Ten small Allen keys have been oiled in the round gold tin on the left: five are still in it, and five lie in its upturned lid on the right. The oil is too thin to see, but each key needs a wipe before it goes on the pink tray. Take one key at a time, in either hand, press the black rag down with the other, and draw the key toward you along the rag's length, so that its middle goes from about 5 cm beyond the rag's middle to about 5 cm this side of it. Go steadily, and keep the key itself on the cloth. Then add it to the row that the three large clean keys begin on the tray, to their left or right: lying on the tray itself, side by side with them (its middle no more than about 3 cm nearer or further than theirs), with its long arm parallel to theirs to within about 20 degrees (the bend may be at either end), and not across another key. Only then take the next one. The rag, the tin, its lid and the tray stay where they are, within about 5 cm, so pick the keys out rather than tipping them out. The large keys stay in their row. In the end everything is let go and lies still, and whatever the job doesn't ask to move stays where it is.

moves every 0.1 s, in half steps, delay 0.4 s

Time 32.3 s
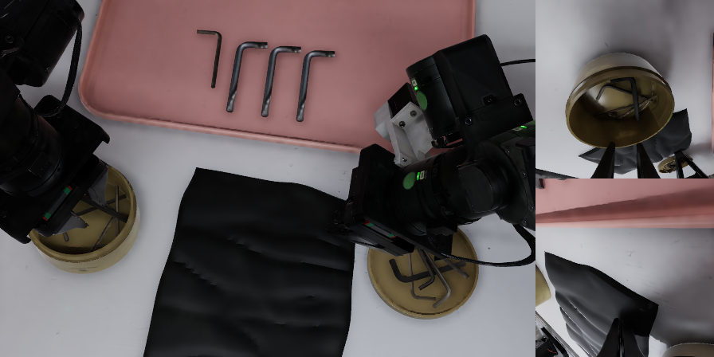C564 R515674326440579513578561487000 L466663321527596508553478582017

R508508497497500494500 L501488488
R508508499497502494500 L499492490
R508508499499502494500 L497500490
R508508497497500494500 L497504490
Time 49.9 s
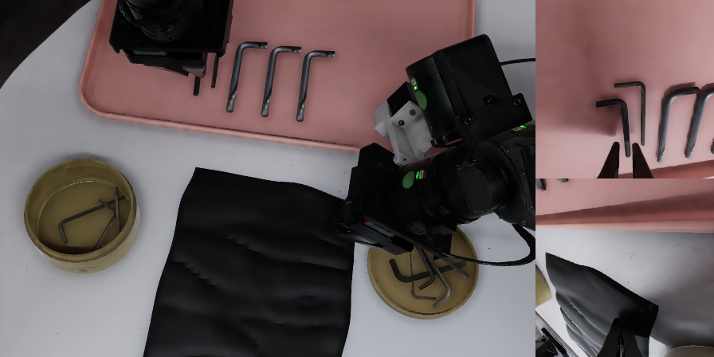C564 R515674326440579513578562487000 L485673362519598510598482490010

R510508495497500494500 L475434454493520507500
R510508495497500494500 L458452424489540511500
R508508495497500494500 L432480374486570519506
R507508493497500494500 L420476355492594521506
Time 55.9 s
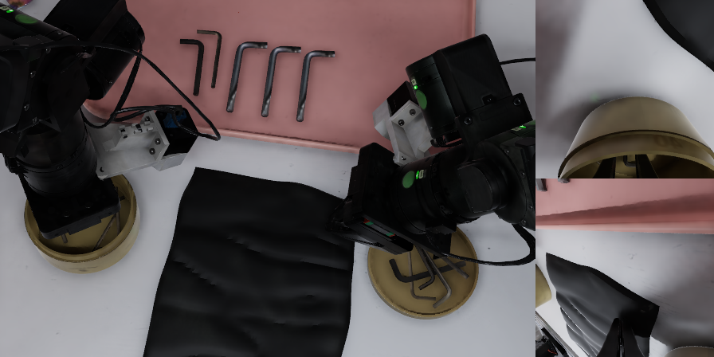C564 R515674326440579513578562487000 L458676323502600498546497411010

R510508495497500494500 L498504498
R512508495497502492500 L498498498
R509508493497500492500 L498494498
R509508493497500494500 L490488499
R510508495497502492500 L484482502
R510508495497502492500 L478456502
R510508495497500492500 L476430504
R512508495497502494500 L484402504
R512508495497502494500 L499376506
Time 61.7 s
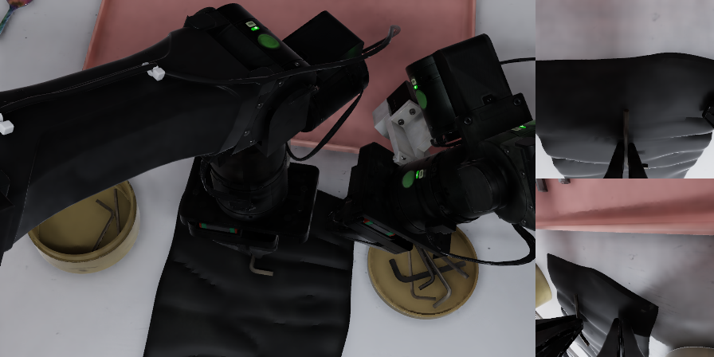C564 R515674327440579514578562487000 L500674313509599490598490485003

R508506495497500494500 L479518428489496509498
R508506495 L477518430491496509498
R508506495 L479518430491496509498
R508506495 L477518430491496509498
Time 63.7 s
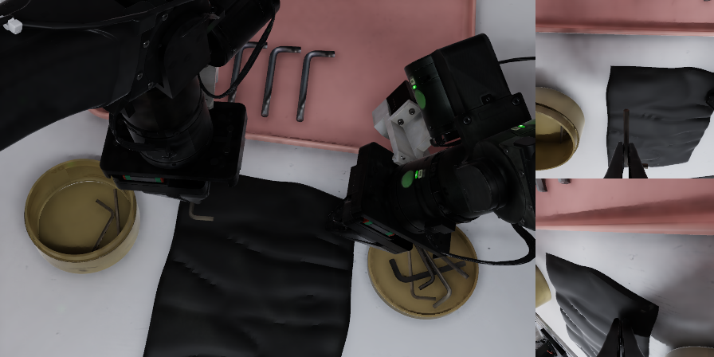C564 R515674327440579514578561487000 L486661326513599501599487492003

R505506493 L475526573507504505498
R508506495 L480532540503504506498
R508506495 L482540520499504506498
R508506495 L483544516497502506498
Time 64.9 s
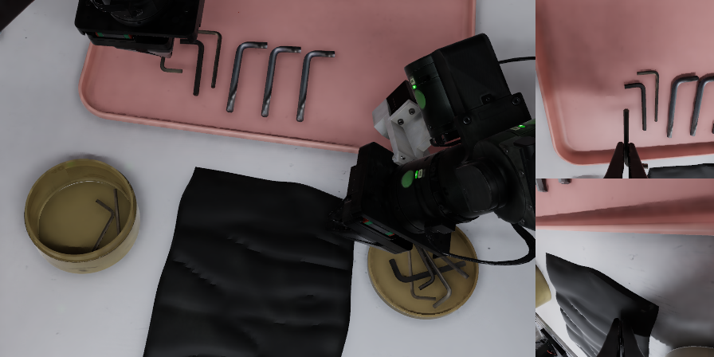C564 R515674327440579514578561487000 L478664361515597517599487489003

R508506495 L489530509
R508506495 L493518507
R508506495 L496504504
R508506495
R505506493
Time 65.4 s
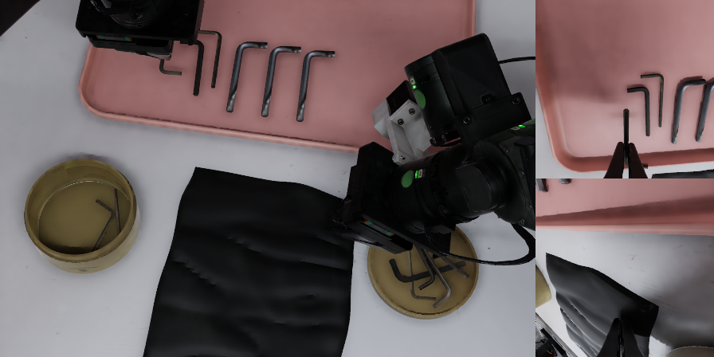C564 R515674327440579514578561487000 L478667362514598516599488490003

R505506493
R508506495
R508506495
R508506495
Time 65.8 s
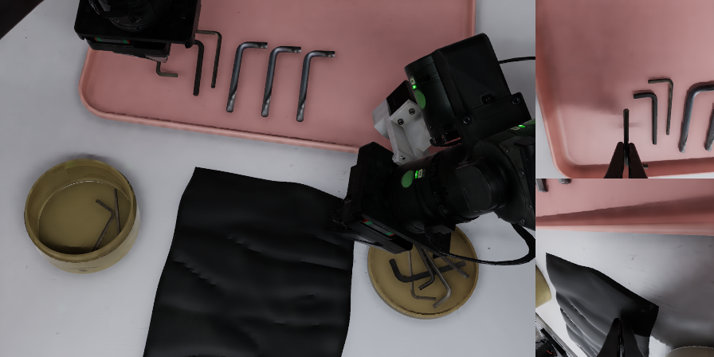C564 R515674327440579514578561487000 L477668363513598517599489490003

R507506493
R508506495
R508506495
R508506495
R506506495 L500504500
R505506493 L500510502
R505506493 L498522504
R508506495 L499534506
R508506495 L496540504
R508506495 L496538504
R508506495 L498528504
R508506495 L500518504
R508506495 L500512504
R508506495 L498512502
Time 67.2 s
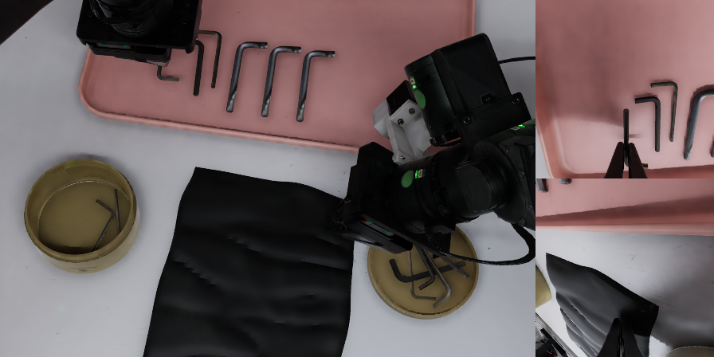C564 R515674327440579514578561487000 L477671363513598517599489490003

R507506493 L498512500500500500514
R505506493 L498512500500500500508
R505506493 L498510498
R508506495
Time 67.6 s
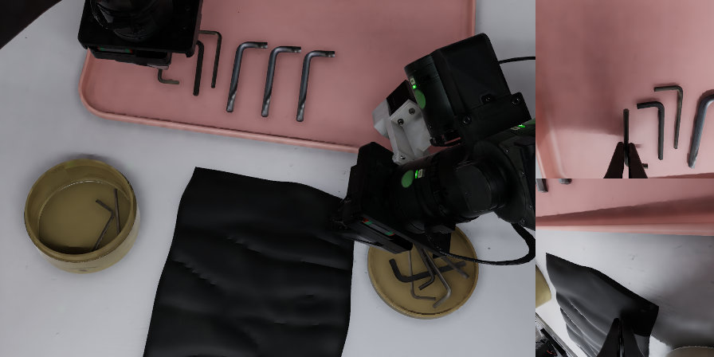C564 R515674327440579514578561487000 L477673364513598517599488490003

R508506495
R508506495
R508506495
R508506495 L500494498
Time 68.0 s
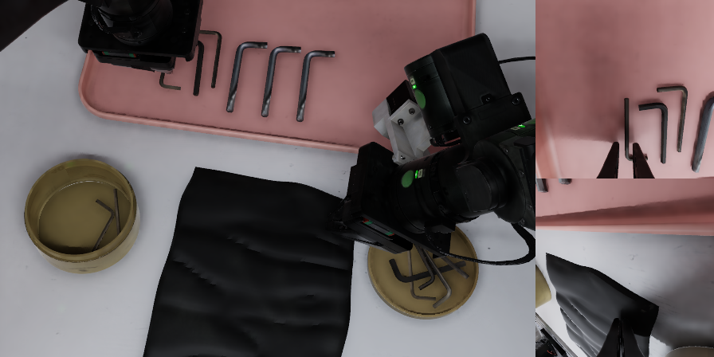C564 R515674327440579514578561487000 L477674364513598517599489490010

R508506495 L500488500
R505506493 L500466500
R507506493 L500444500
R507506493 L500416498
R508506495 L497402492
R508506495 L486412457494506501500
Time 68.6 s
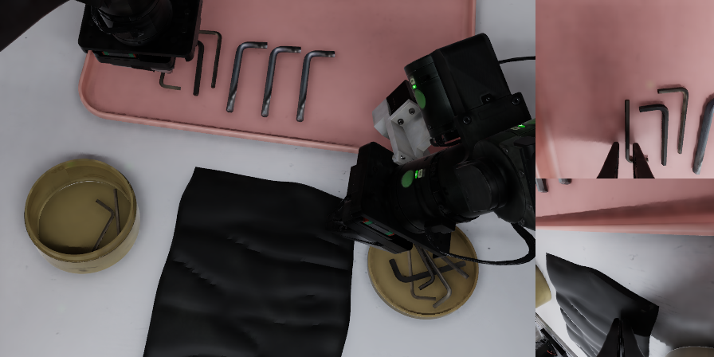C564 R515674327440579514578561487000 L476674364513598517599489490010

R507506493 L477420426490510503500
R508506495 L464434377486518505500
R505506493 L459440349486524505500
R507506493 L459450329486530503500
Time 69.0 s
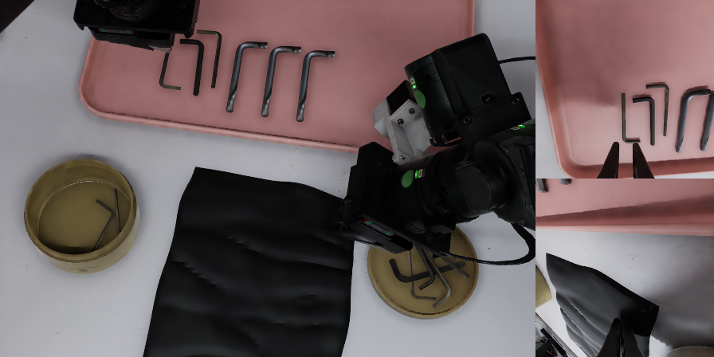C564 R515674327440579514578561487000 L477666365513598518599488489010

R507506493 L466458331490534503500
R508506495 L477478347492534501500
R507506493 L483492365492532501500
R507506493 L494502412498522498500
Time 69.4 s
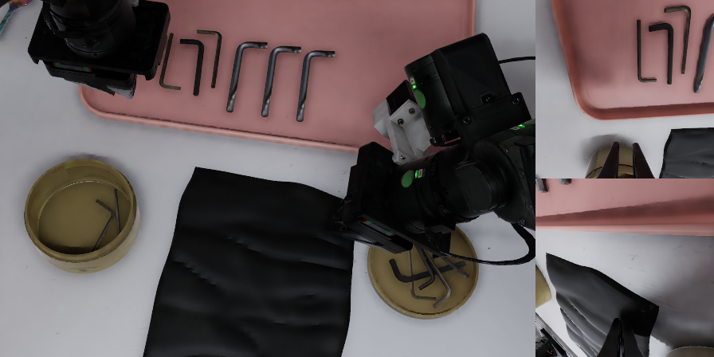C564 R515674327440579514578561487000 L468661345508599506598493484010

R507506493 L499506446500516498500
R507506493 L508498479504510496500
R507506493 L511488493506506495500
R508506495 L512482499508504495500
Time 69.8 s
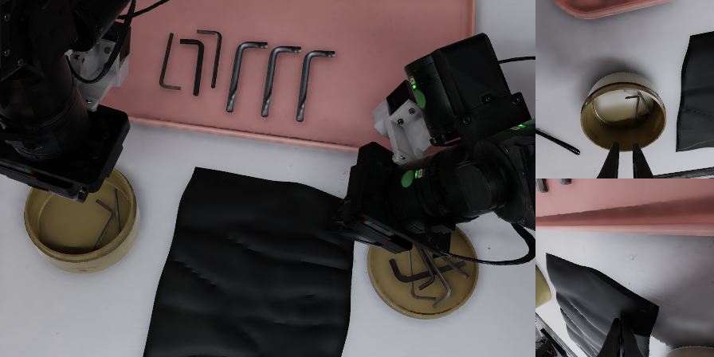C564 R515674327440579514578561487000 L461660319505600496595494470010

R508506495 L512480495506504495500
R507506493 L509480493504504496500
R505506493 L507478493504504496500
R507506493 L507482493
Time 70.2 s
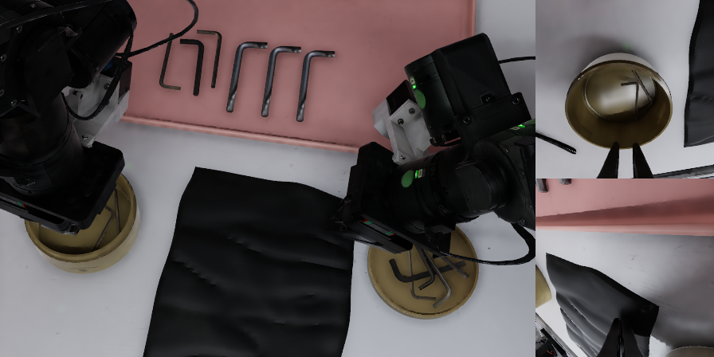C564 R515674327440579514578561487000 L460663315504600495594494466010

R508506495 L503488494
R508506495 L501496494
R507506493 L499500494
R507506493
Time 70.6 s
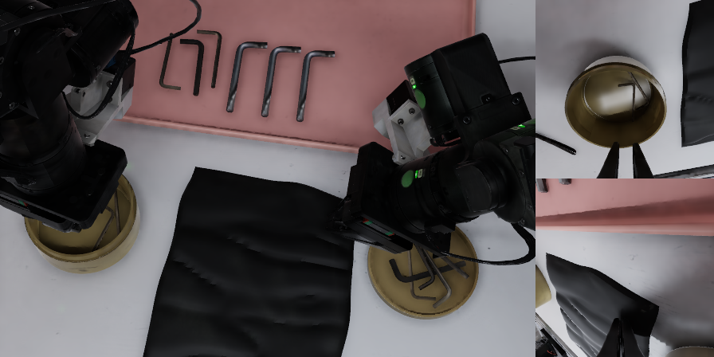C564 R515674327440579514578561487000 L461662316505600497593494465010

R508506495
R507506493
R507506493
R507506493
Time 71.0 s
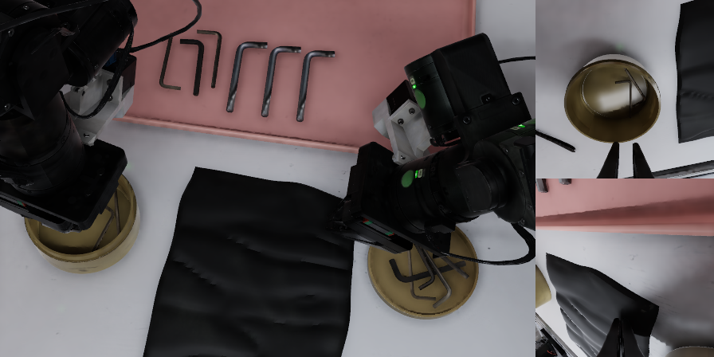C564 R515674327440579514578561487000 L462661315506600497593493464010

R507506493 L505512508
R505506493 L509522513500498500500
R507506493 L516544521498498498500
R507506493 L523566528496496498500
R508506495 L521574526
R508506495 L518568522
R508506495 L513552515
R507506493 L509542509
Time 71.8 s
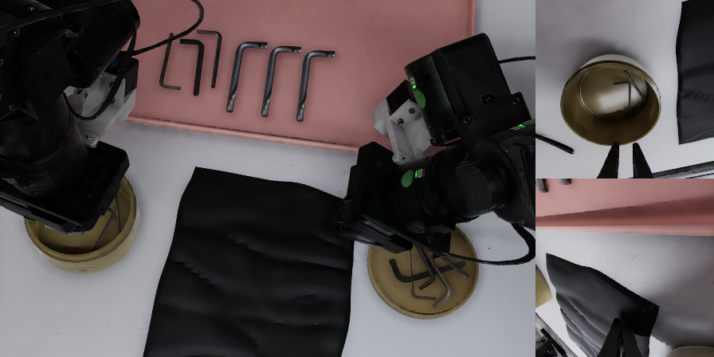C564 R515674327440579514578561487000 L462663315506600496593493464010

R507506493 L507532507
R507506493 L505526508
R507506493 L505520506
R507506493 L502520502
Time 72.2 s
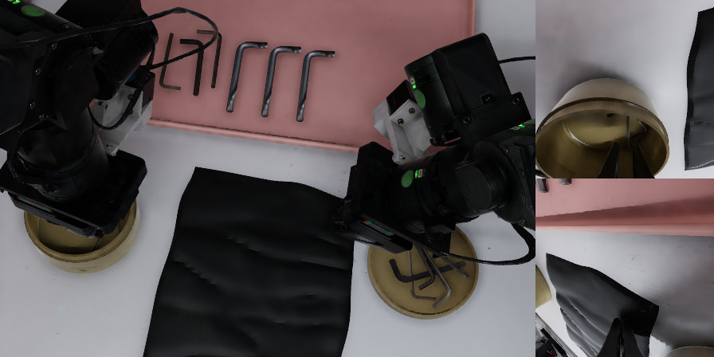C564 R515674327440579514578561487000 L464671318507600495593492464010

R507506493 L500518502
R507508493 L500518500
R507508493 L500516500
R507506493 L500510500
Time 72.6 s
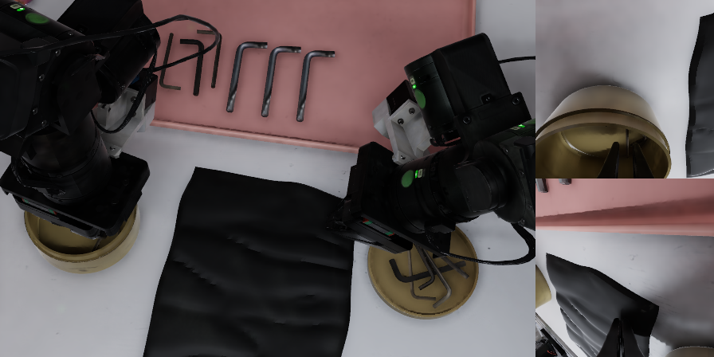C564 R515674327440579514578561487000 L465672318507600496593492464010

R508506495 L500504500
R507506493
R507506493
R507506493
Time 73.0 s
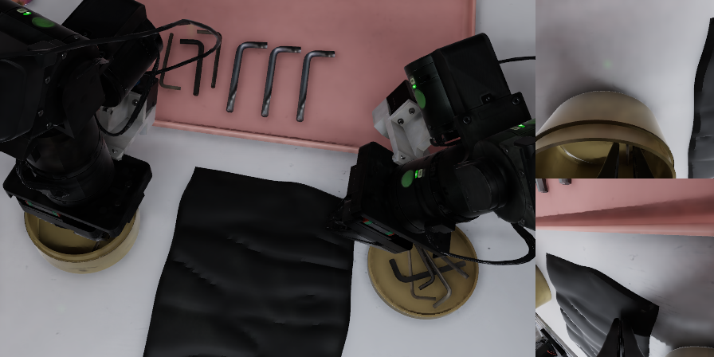C564 R515674327440579514578561487000 L465674319507600495593492465010

R508506495
R507508493
R507508493
R507506493 L500502498
R507506493 L500504498
R507506493 L500508498
R507506493 L502510500
R507508493 L502508502
R507508493 L502506502
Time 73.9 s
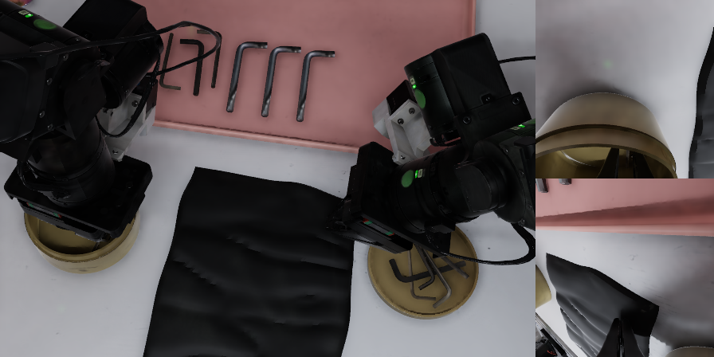C564 R515674327440579514578561487000 L465675318507600495594492466010

R507506493 L502504502
R507506493 L500506500
R507508493 L500506500
R507506493 L500504500
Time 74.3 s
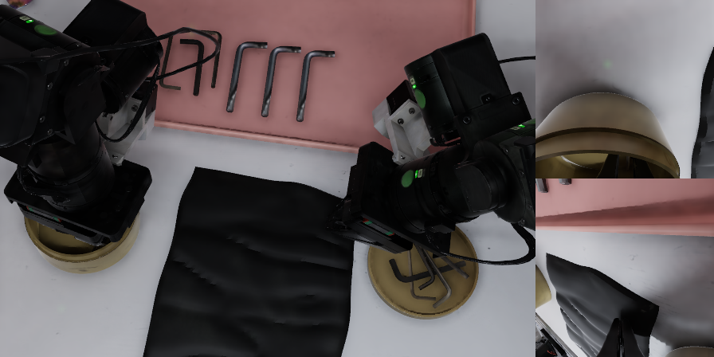C564 R515674327440579514578561487000 L465676318507600495594492466010

R507506493 L500504500
R507506493 L500504500
R507506493 L500504500
R507508493 L502504500
R507506493 L500504500
R507506493 L500504500
R507506493 L500504500
R507506493 L500504500
R507506493 L500504500
R507506493 L500504500500500500490
R507508493 L500504500500500500490
R507506493 L504504498
R507506493 L504504498
R507506493 L502504498
R507506493 L502504498
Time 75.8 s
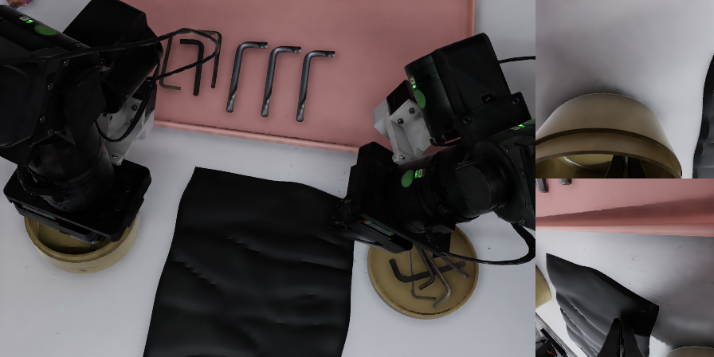C564 R515674327440579514578561487000 L464676318506600496594493466002

R507508493 L502498502
R507510493 L503494506
R507510493 L501470510
R507512493 L501444514
R507512493 L501414514
R507512493 L499386510
R507512493 L520394504504496498499
R507512493 L540406498506492497499
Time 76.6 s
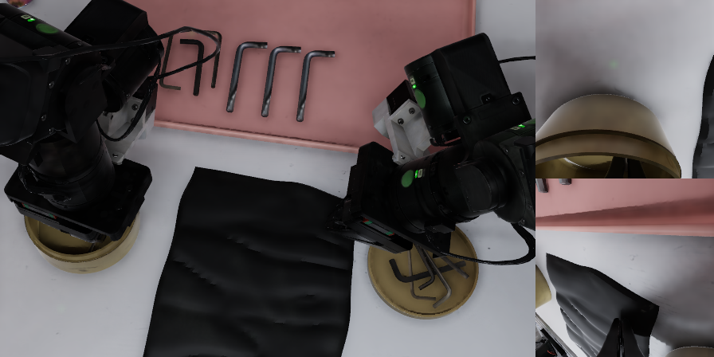C564 R515674327440579514578561487000 L465676319506600495594492466002

R507512493 L591430501512484495499
R507512493 L635450507517476492499
R507512493 L656488515522468494499
R507512493 L655520521522462496499
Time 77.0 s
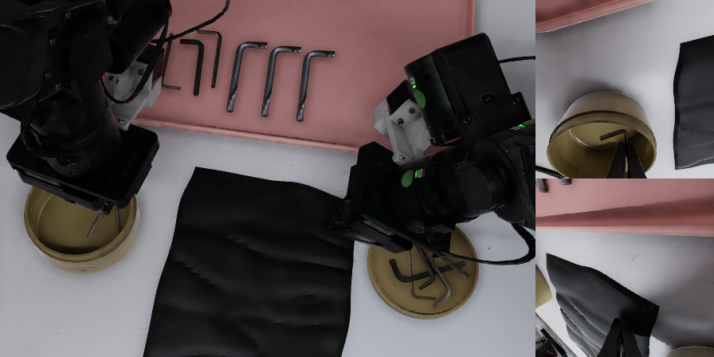C564 R515674327440579514578561487000 L468667322507600496594492466002

R507512493 L611520527520462496499
R507512493 L574504535520468494499
R507512493 L534478535518476494499
R507512493 L513464535516482494499
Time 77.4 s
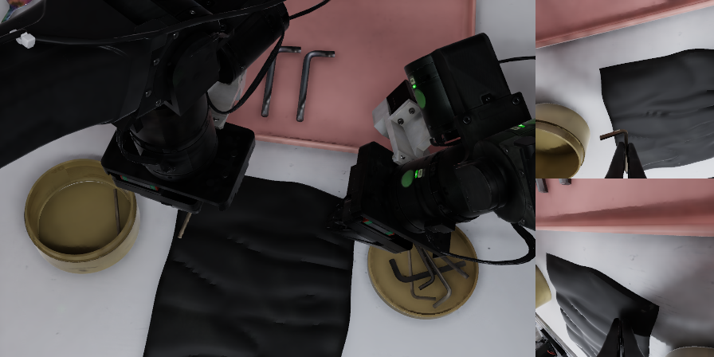C564 R515674327440579514578561487000 L490664320510600501595491471002

R507512493 L505462530514488497499
R507512493 L500464524512492497499
R507512493 L500464522510494497499
R507512493 L500466522510496497499
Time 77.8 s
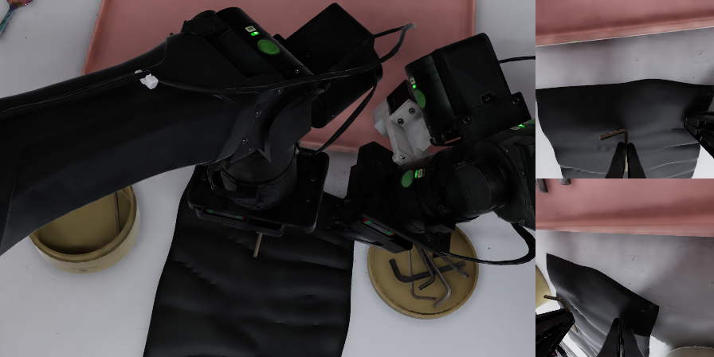C564 R515674327440579514578561487000 L502671321510599506598492481002

R507512493 L502468518508498497499
R507512493 L499474510506498499499
R507512493 L494480505
R507512493 L494484501
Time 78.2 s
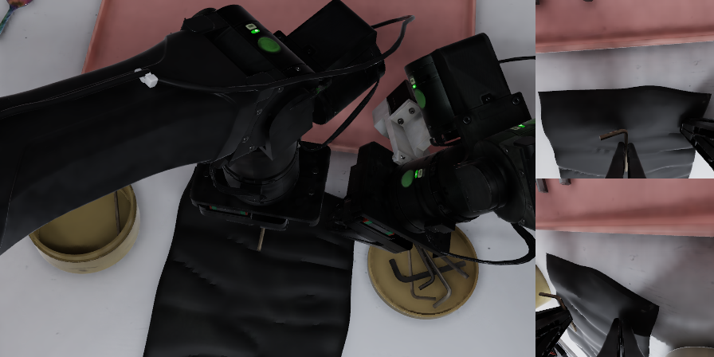C564 R515674327440579514578561487000 L503671322510599508598492484002

R507512493 L496486500
R507512493 L498486502
R507512493 L500490504
R507512493 L500494502
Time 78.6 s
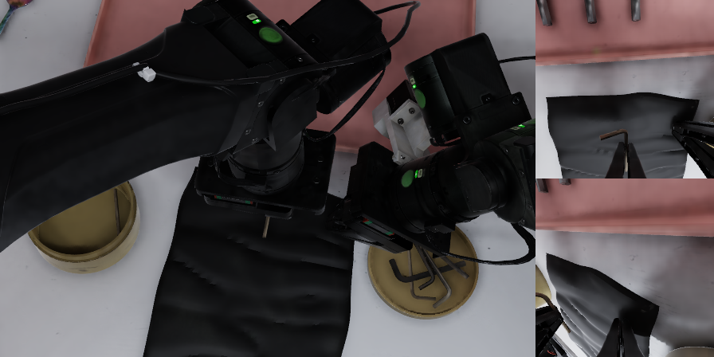C564 R515674327440579514578561487000 L503669324510599511598492484002

R507512493
R507512493
R507512493
R507512493
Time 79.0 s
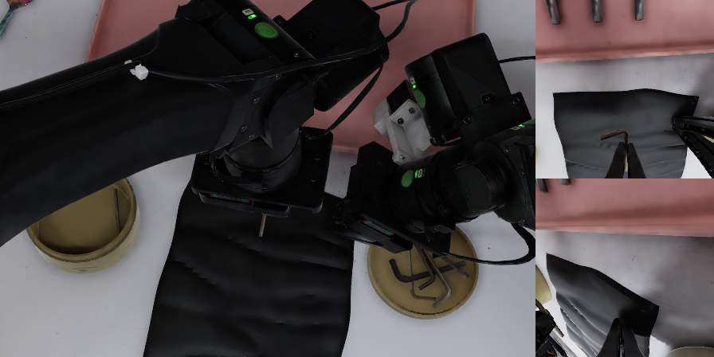C564 R515674327440579514578561487000 L503667324510599512598492485002

R507512493 L500508500
R507512493 L502516500
R507512493 L502530500
R507512493 L500546500
R507512493 L498558496
R507512493 L498562496
R505512493 L497552494
R505512493 L497546488
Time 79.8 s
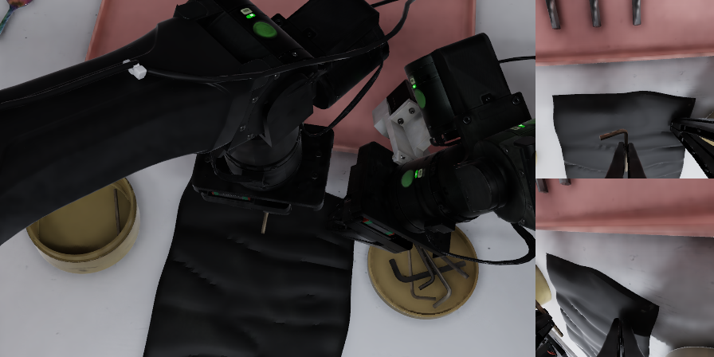C564 R515674327440579514578561487000 L503667324511599513598491485002

R507512493 L493540473
R507512493 L492534459
R507512493 L491524451
R507512493 L492518440
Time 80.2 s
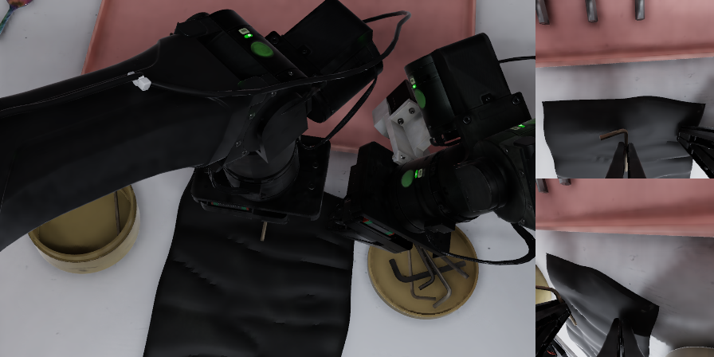C564 R515674327440579514578561487000 L503671324512598513598490485002

R508512495 L491520433494502505499
R507512493 L492522434494502505499
R507512493 L490522437494502505499
R507512493 L488522437494502505499
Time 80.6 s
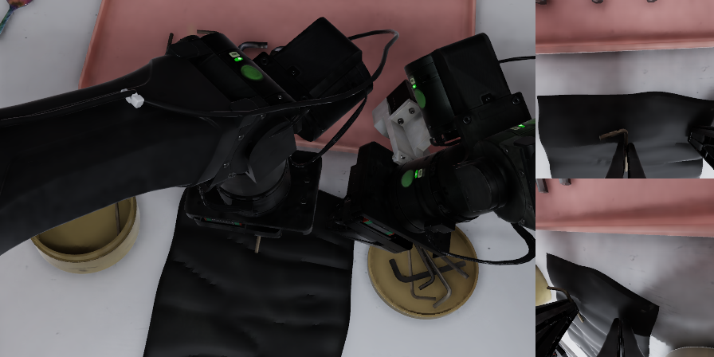C564 R515674327440579514578561487000 L502673321512598514598490486002

R507512493 L488522435
R507512493 L488522435
R507512493 L488522435
R507512493 L488522435496500504499
